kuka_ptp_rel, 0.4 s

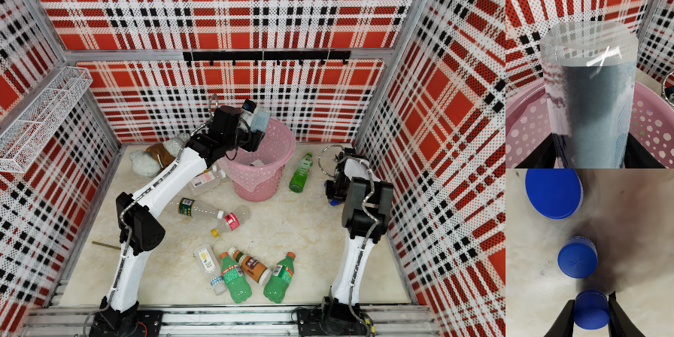R joints -13 125 96 -59 0 -2, 412 -397 23, 2 0 -100, -22 -98 0, 30. L joints -37 129 133 -30 0 0, 518 -81 297, 72 -53 -44, -59 -80 0, 59. Camera -122 -72 878, 64 0 -77, -1 -100 0

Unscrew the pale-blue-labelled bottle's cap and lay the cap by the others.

R: GRIP(54.8)
L: PTP_REL {A1 -0.02, A2 0.07, A3 0.01, A4 -0.17, A5 -0.07, A6 -0.02}
L: GRIP(89.4)
